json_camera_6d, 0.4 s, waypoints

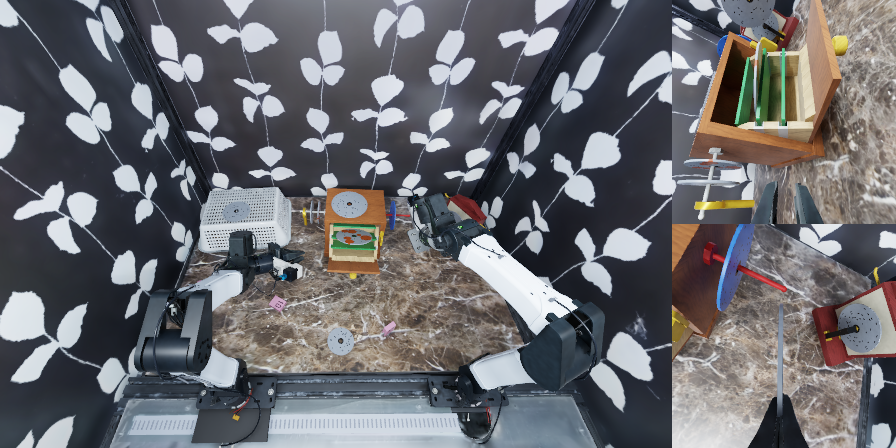R 256 29 802, 10 -1 99, 92 -38 -10, 3. L -112 98 839, 83 -12 54, -4 96 27, 13. Camera 856, 1 -64 -77
{"right": {"position": [0.256, 0.029, 0.802], "rotation": [-0.381, -0.924, 0.025, 0.919, -0.381, -0.099], "gripper": 0.003}, "left": {"position": [-0.112, 0.098, 0.839], "rotation": [0.549, 0.247, -0.798, -0.038, 0.962, 0.272], "gripper": 0.013}}

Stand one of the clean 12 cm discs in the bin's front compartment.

{"right": {"position": [0.190, 0.089, 0.756], "rotation": [-0.787, -0.611, 0.084, 0.597, -0.789, -0.146], "gripper": 0.000}, "left": {"position": [-0.121, 0.128, 0.842], "rotation": [0.521, 0.235, -0.821, -0.050, 0.968, 0.245], "gripper": 0.013}}
